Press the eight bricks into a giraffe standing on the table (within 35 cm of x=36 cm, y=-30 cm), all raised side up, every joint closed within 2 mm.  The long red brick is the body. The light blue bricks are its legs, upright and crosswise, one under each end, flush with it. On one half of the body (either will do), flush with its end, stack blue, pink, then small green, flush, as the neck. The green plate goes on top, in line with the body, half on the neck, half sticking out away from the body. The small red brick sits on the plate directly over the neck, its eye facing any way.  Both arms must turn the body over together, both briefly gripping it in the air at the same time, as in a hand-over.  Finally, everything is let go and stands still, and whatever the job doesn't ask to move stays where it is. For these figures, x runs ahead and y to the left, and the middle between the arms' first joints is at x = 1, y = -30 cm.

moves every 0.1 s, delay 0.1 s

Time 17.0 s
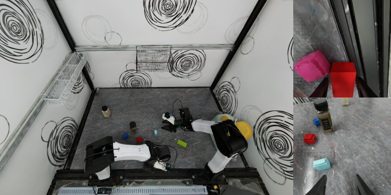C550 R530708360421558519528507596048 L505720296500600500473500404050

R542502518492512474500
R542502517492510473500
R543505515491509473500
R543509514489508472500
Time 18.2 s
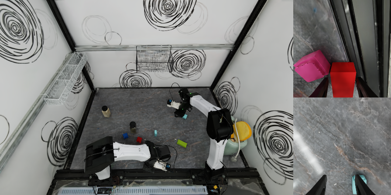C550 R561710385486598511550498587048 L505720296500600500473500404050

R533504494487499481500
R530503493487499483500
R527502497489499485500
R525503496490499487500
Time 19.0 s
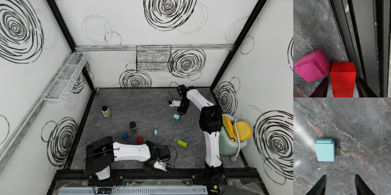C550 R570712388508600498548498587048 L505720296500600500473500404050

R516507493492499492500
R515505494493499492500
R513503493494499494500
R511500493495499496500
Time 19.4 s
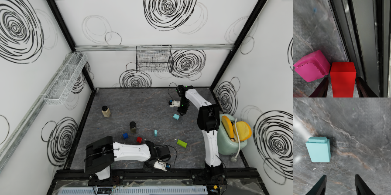C550 R572714388513599495548498588048 L505720296500600500473500404050

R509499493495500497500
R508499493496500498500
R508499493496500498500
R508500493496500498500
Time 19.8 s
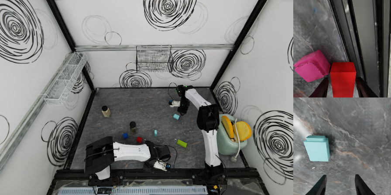C550 R573714388514599494547498588048 L505720296500600500473500404050

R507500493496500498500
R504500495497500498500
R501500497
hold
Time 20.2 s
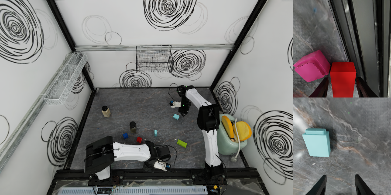C550 R575714387516598491548500588048 L505720296500600500473500404050

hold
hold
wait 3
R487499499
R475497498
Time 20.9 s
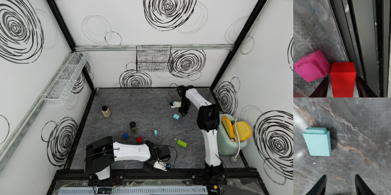C550 R575714387516598490548501588048 L505720296500600500473500404050

R475497498
R472498495
R476499494
R479499495499503501500
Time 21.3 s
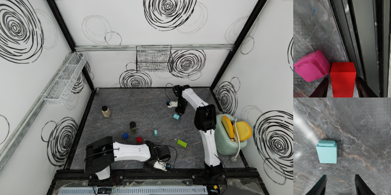C550 R568713387517598492546499589048 L505720296500600500473500404050

R480499495499503501500
R482499495499503501500
R485500495
R487502495
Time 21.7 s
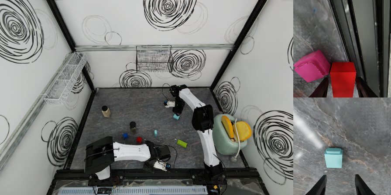C550 R563712387517598492547499588048 L505720296500600500473500404050

R488503495
R487504496
R486505496
R487504497
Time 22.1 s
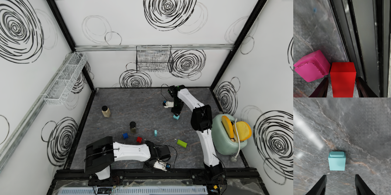C550 R561713386518598491548499588048 L505720296500600500473500404050

R490503497
R492501498
R494501498
R494501498
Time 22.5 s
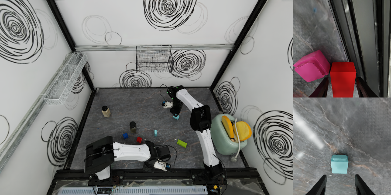C550 R560714386518598491548500588048 L505720296500600500473500404050

R494501498
R495501498
R496501499
R498500499
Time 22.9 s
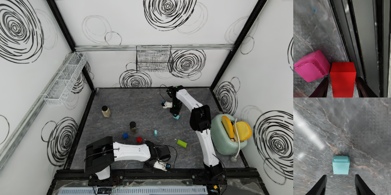C550 R559714385517598490548500588048 L505720296500600500473500404050

hold
hold
hold
R503507501501501500500
R504512501
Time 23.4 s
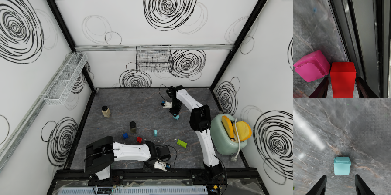C550 R558714385516598490549501587048 L505720296500600500473500404050

R505512502
R504508506503502501500
R503505508504502501500
R503505506503502501500
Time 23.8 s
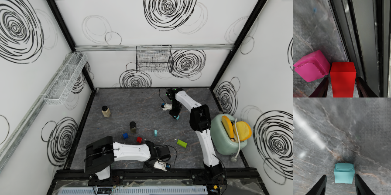C550 R559719384517598489549501587048 L505720296500600500473500404050

R503504505503502500500
R504505505503502500500
R504506504
R504504504
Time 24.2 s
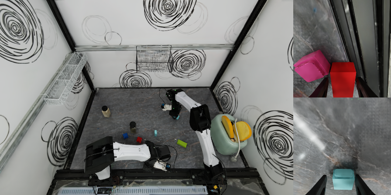C550 R558722384517598489550501587048 L505720296500600500473500404050

R503500505
R503498506
R503498506
R503498506
R503498506
R503498505
R503498505
R503498505
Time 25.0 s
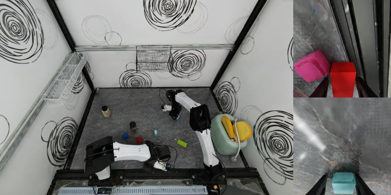C550 R559723384517598489550501586048 L505720296500600500473500404050

R502498504
R502498503501500500460
R502498501501499500460
R502498500500499500470
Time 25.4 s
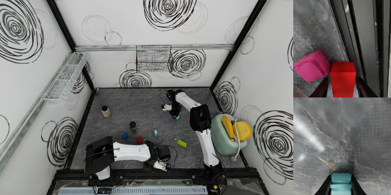C550 R559723385516598491551499586031 L505720296500600500473500404050

R502498499500499500470
R502498499500499500470
R502498499
R501498500
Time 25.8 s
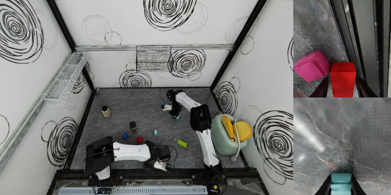C550 R559723385516598491551499586031 L505720296500600500473500404050

R499490499502501505490
R496482499504502511490
R490478497507503518490
R483474499510503524490
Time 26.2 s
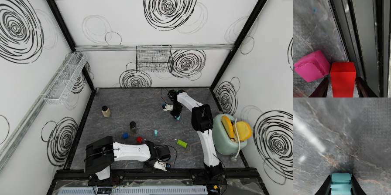C550 R560722384512599491552501585031 L505720296500600500473500404050

R473476499512502528490
R467479501513502530490
R463485501513500531490
R462487502513500531490
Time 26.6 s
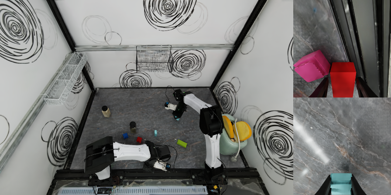C550 R557717380490600500555506584031 L505720296500600500473500404050

R462487503513499532490
R462485505514498532490
R461484505515497533490
R461483505515496533490
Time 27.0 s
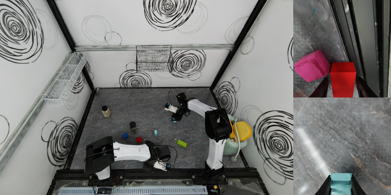C550 R550717377465593508552512585031 L505720296500600500473500404050

R460481505515495533490
R460479505515494533490
R461478505515492533490
R462479503515490532490
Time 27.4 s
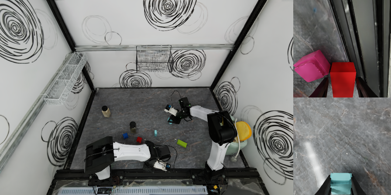C550 R543717374442580515545516588031 L505720296500600500473500404050

R463479501515489532490
R464479498514488531490
R464480497514486530490
R464481497514485530490
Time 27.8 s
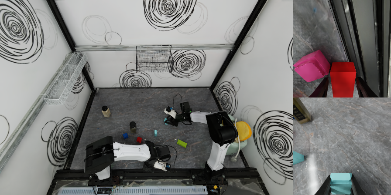C550 R534715372420558518532515593031 L505720296500600500473500404050

R465486495514483528490
R466490491513482527490
R472489492510485520490
R475490491510485518490
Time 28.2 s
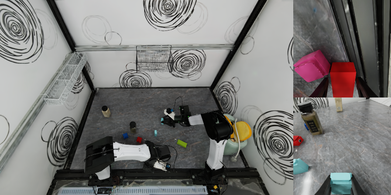C550 R528715372409539514520510597031 L505720296500600500473500404050

R478491491510485517490
R479496490508485515490
R482499490505487512490
R486499492504490509490
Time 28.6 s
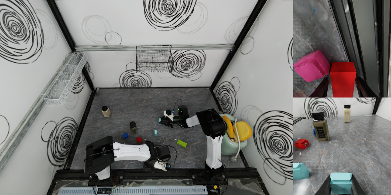C550 R523714370403525507508504600031 L505720296500600500473500404050

R489499495504492507490
R491503496502494505490
R492507496501495504490
R492507497500495503490
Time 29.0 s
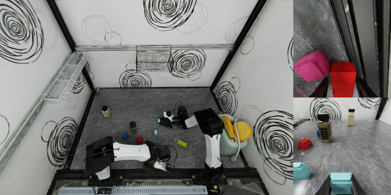C550 R522715370402521504505501600031 L505720296500600500473500404050

R493505497500495503490
R493502497500496503490
R492500498501496503490
R493500498500496502490
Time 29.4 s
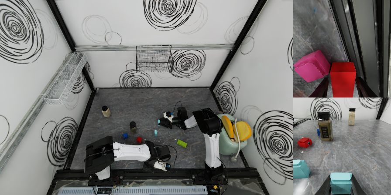C550 R522716370402520504504500600031 L505720296500600500473500404050

R493501497499496502490
R494501497499496502490
R496500497
R498499499
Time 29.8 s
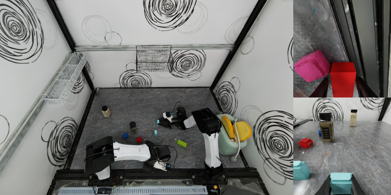C550 R521716369402519501501501600031 L505720296500600500473500404050

hold
hold
hold
hold
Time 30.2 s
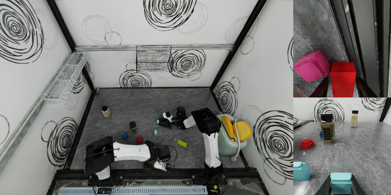C550 R520716369402518500500501600031 L505720296500600500473500404050

hold
R500501500500501499540 L500500501500500500460
R500501500500501499540 L500500500500500500460
R500501500500501499540 L500500500500500500470
R500501501500501499516 L500500500500500500471
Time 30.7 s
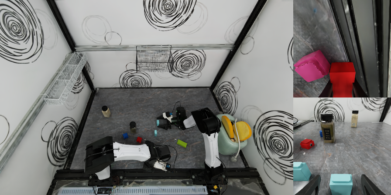C550 R520716369402518500500501600070 L505720296500600500473500404030

R501501501500501499512 L500500501500500500471
R501501501500501499505
hold
hold
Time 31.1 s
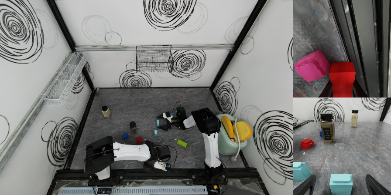C550 R520716369402518500500501600084 L505720296500600500473500404030

hold
R500487500
R501474500
R502466499494502501500 L501489500498497496490
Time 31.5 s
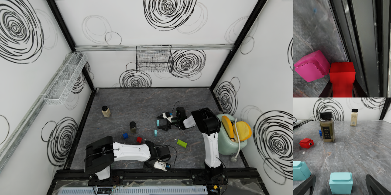C550 R520716369402519500501502600084 L505720296500600500473500404030

R504461498489504502500 L501478500497494491490
R507467495482507503500 L502466499495489484490
R510476492476508503500 L502458499493486479490
R512478492474509503500 L501457498491484477490
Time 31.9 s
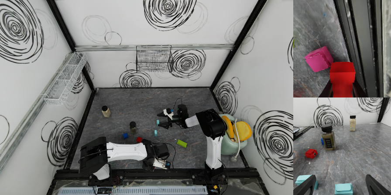C550 R521707368402518502504511599084 L505714297510600499477501403031

R512475494475509504500 L502459497490485477490
R513472495476509505500 L503460496490485477490
R513471496477509505500 L504459496490486476490
R513473495477509505500 L507458500490487475490
